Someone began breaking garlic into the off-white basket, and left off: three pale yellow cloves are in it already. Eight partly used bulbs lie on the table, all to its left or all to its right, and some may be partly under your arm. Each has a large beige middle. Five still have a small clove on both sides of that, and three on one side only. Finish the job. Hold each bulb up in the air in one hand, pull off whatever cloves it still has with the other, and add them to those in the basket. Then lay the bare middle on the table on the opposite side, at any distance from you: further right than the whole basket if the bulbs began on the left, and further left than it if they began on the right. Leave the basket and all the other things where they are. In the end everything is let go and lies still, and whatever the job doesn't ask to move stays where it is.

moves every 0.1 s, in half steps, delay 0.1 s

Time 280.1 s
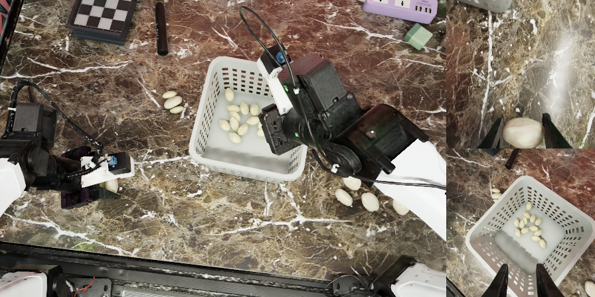C571 R519670325465581548587510548029 L448705306554584507514499401041

L567428518497472476490
L572426527499468474490
L575426537503466473490
L574430541505468473490
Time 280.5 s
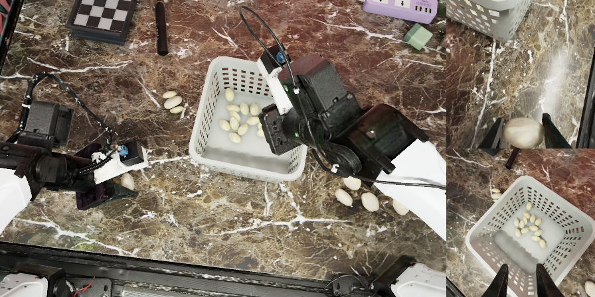C571 R519670325465581548587510548029 L460698305561579509525491404041

L576426547506466471490
L579422553506466469490
L573422551508468469490
L569420554510464467490
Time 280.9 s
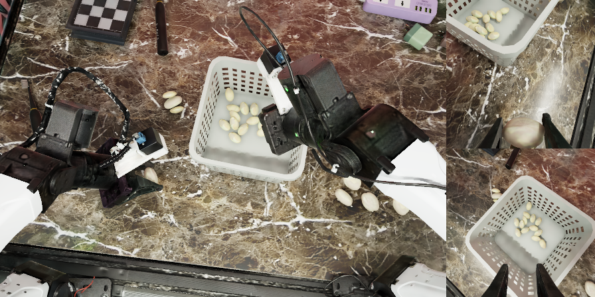C571 R519670325465581548587510548029 L470693306567574512534485407041

L565420554512462464490
R476502483498508512500 L548432548481440460490
R451504466497518525500 L527448541448420458490
R453506466497516523500 L508466533447430466490
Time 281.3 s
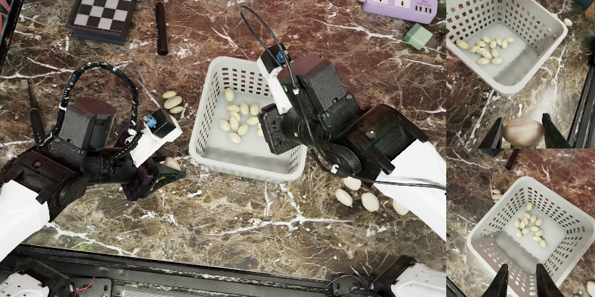C571 R517670324464580548588512546029 L479686310573565520548472417041

R451506460497520525500 L503472526446432468490
R449496464499524526500 L501474522444434469490
R438496455499528528500 L500474520437430467490
R458496469499522522500 L500476520457448475490
